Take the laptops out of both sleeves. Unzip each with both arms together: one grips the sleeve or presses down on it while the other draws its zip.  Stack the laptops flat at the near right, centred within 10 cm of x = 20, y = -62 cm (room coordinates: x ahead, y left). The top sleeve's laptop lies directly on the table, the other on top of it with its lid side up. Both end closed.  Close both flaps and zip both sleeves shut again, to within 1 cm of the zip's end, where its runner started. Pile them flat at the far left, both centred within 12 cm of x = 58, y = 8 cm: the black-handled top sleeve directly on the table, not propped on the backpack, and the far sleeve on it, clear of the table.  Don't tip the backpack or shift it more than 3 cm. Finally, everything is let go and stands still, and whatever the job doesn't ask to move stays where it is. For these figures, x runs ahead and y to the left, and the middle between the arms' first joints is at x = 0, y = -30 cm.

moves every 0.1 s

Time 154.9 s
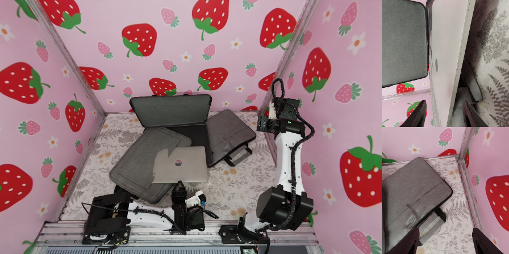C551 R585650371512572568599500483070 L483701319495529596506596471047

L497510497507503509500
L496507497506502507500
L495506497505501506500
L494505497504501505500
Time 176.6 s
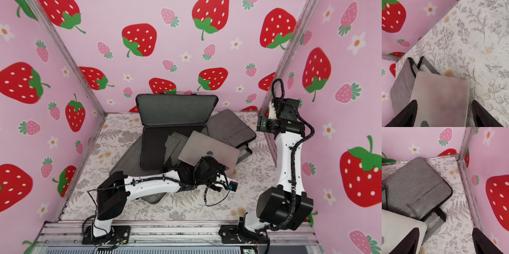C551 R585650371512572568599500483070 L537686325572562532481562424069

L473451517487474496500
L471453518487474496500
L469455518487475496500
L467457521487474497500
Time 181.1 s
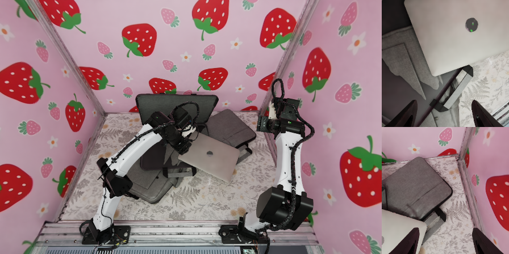C551 R585650371512572568599500483070 L485670353520596521571500430069

hold
hold
R489505508496504504460 L499510506498494499460
R477511515492508508460 L497519513497487497460
R477511516492508508460 L496519513497487497460
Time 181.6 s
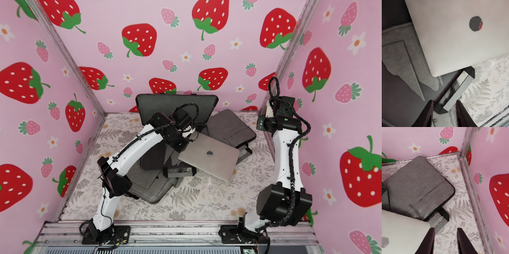C551 R581652374511575566598502481026 L484675355518597519575499433025

R475516515489511509469 L496518517498484495470
R476519512487514510479 L499514519499482494479
R481515511489514508500 L500510516500484494500
R477521510488514509500 L500513517500483494500
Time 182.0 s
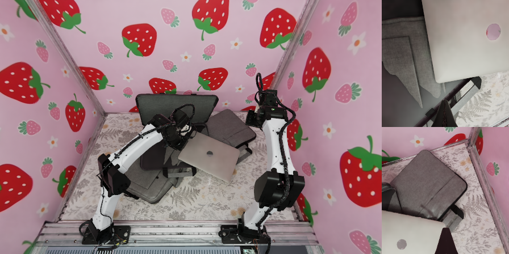C551 R572656380509582557596509472000 L482681359517596520584496446000

R477525508487515510500 L498518518498482494500
R481521508489513509500 L498515516499484495500
R478525509488513509500 L498515518499483495500
R477528508487514510500 L499520518498482495500
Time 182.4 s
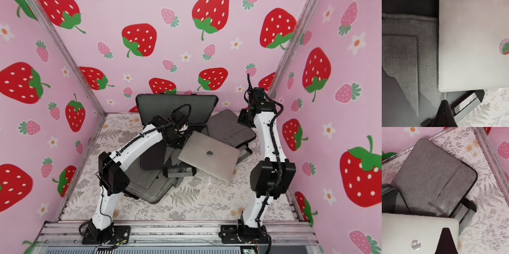C551 R565663384507588547591514460000 L481686364518596522591492460000

R478524507488513508500 L499520516498484496500
R476529506487513509500 L497526517497483496500
R475531505486514509500 L497531518496482496500
R479527505488512508500 L497531516495483497500
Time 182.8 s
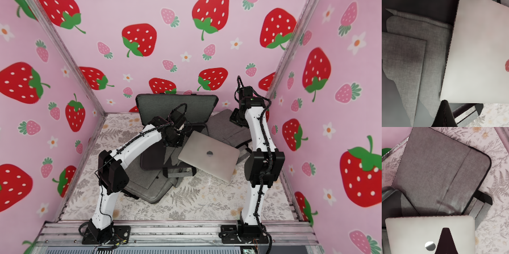C551 R558670388504593538585517450000 L480689367519595524596488473000

R476531504486512509500 L498533517495483497500
R474533503485513510500 L498538518494482497500
R475530503487512509500 L498538515494484498500
R473535500489508507500 L498533510494488499500
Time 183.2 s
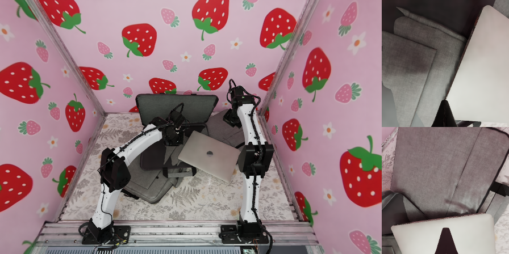C551 R551680392500596527577518438000 L478695373519595525598483491000

R474537498491505505500 L499525505495493500500
R475536501494504503500 L501519502496496501500
R481531503496503502500 L501518500496498501500
R484531504497502502500 L501519500496499502500
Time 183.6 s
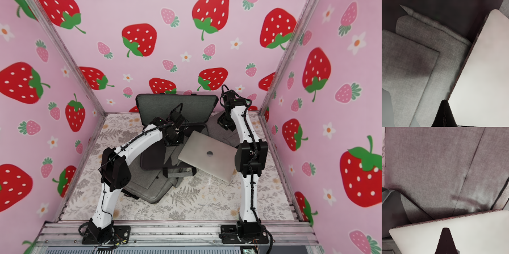C551 R544688392498597523574517435000 L478696374518595525598482495000

R488529504 L501518500496499502500
R489528503 L501516500497499501500
R488524503 L501508500
R489522503
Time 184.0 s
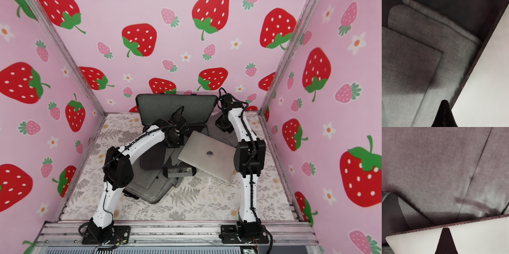C551 R542693393497597523573517434000 L478701374516596522599484496000

R490521502 L501497500
R492522500497500500500 L500498500
R493522499496500500500 L500498500
R492522499496500500500 L500498500
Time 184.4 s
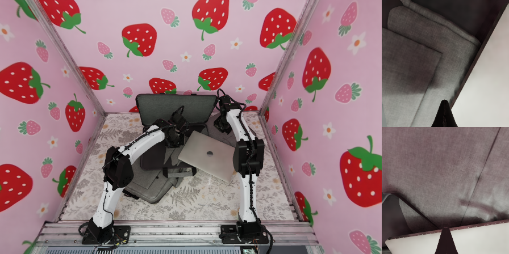C551 R540695395497597524573519434000 L478701374517596523599484496000

R492521499496500500500 L499498500
R494519497496500500500 L499498499
R496516496496500499500 L499498499
R497514496496500499500
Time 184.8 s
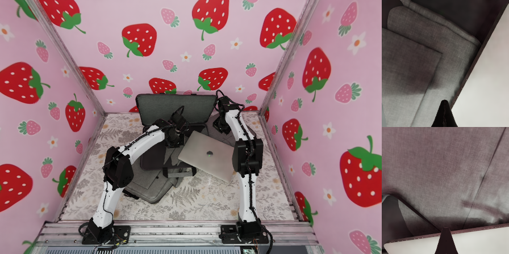C551 R539697395497597524573519434000 L478701374517596523599484496000

R497513496496500499500 L499498500
R497513496496499499500 L499497500
R497513496496499499500 L500497500
R498512496497500499500 L500497500
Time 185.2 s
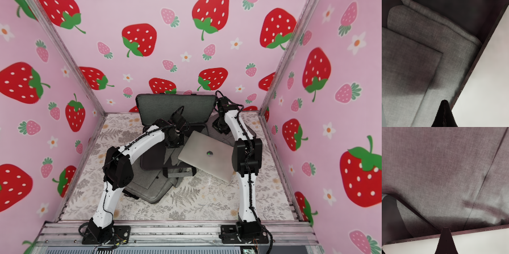C551 R538699395497597522573518434000 L478701374517596522599484496000

R500508497 L500497500
R501503498 L500497500
L500497500
L500497500
L500498500
L500498500
R501511499497500500500 L500504498499501501500
R501523498494500499500 L500511496497501503500
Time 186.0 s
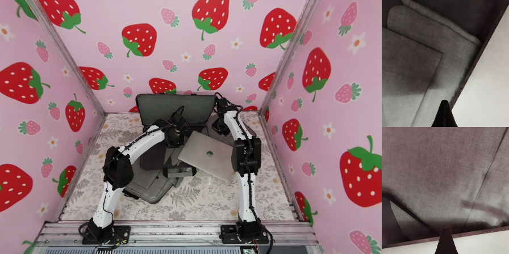C551 R538702394497598520573515434000 L478701374517596522599484496000

R501532499493500499500 L500516496496501503500
R500533499494500500500 L500521496496501504500
R500521500497499500500 L502522496496501503500
R499511500499499500500 L503523496496501503500
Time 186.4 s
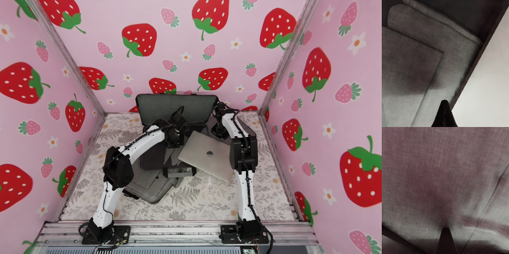C551 R538712393498599513573510433000 L478701374516596522599484497000

R498505497497499500500 L506522495496502503500
R496505493495499500500 L508523493496502503500
R498504487492499499500 L511523486494504504500
R501499483491499499500 L513524479493505506500
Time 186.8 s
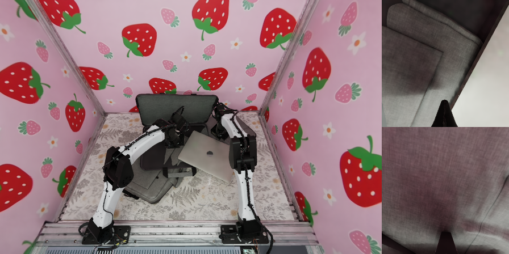C551 R538713392499600510574507433000 L478701373516596521599484496000

R503498479490500499500 L516524472492507506500
R506497478491500499500 L517523469492507506500
R507497475489501500500 L515522469492507507500
R508497472487501500500 L512523469492507508500
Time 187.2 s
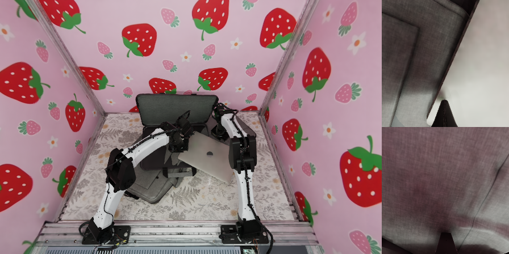C551 R539714390500600506574504433000 L484702365515597517599486490000

R509497467486501500500 L511523468491507508500
R509497463485501500500 L511522468491507509500
R509497463487501500500 L511522469491507509500
R510497460488502500500 L512522469492507508500
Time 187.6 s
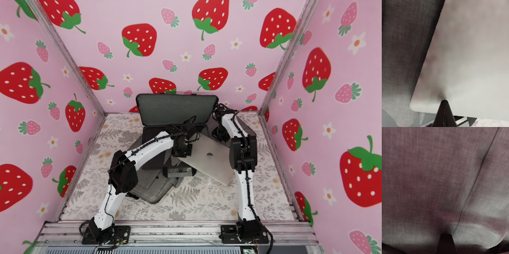C551 R540714386501600501573500432000 L487703358512599512598490484000

R511497459489502500500 L511522469493507507500
R511497463491502501500 L511522468494507507500
R510496468494502501500 L510522467493507508500
R510496471495502501500 L510520467493508508500
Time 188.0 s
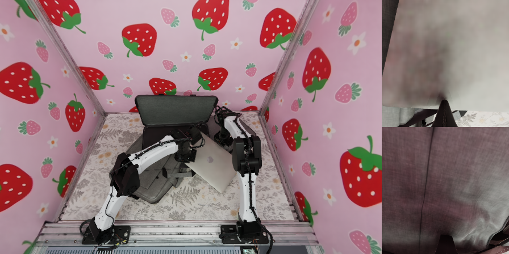C551 R543714378502600496572496431000 L492704350510599508597492478000

R509496473496502501500 L509519469494507507500
R509496476496502501500 L508518473495506507500
R508496478496502502500 L506518476495505507500
R506496482496502502500 L502518481495504507500
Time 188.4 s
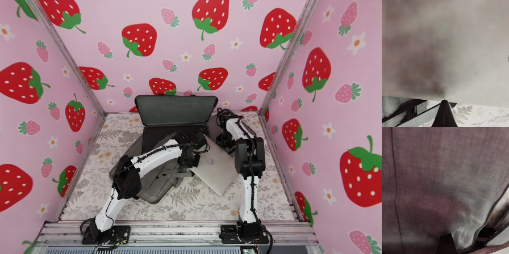C551 R545714374502600496571496430000 L495705344509599506596493472000

R505496483496501502500 L501518484495504506500
R505496483496501501500 L501518486496503506500
R505496482496501501500 L503518485496504506500
R505496481496502501500 L504518483496504506500
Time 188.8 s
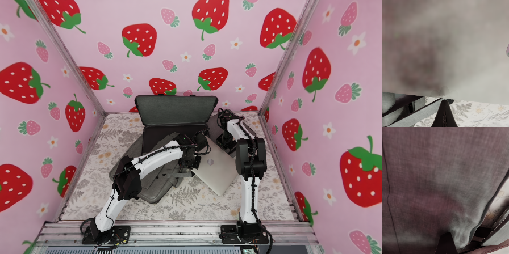C551 R545714373501600497571497430000 L496705342508600505595494470000

R506496480495502501500 L504518482496504506500
R506496480495501501500 L503518484496504506500
R505496482495501501500 L501518487496503506500
R504496484495501501500 L499518490496502506500
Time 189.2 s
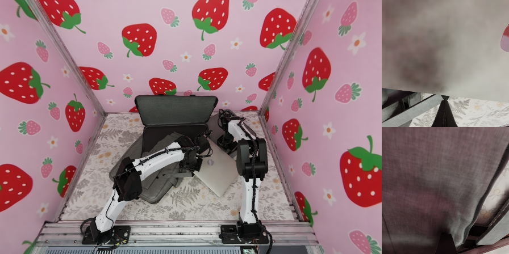C551 R546714371502600496570496429000 L497705339508600505595494468000

R504496485495501501500 L499518492496502506500
R503496485495501501500 L499518492496502506500
R503496485495501501500 L500518493497502505500
R503496486496501501500 L500518493497502505500
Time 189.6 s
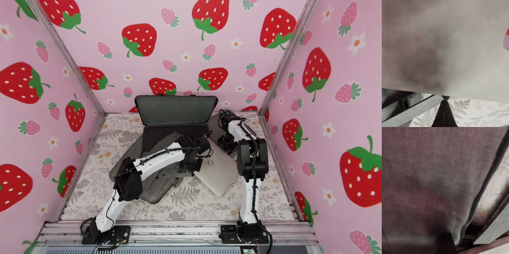C551 R547714370501600495570495429000 L497706339506600504595495468000

R501496489496500501500 L499516493497501505500
R499496494 L499510495498501503500
R498497499 L499503498
R497497503
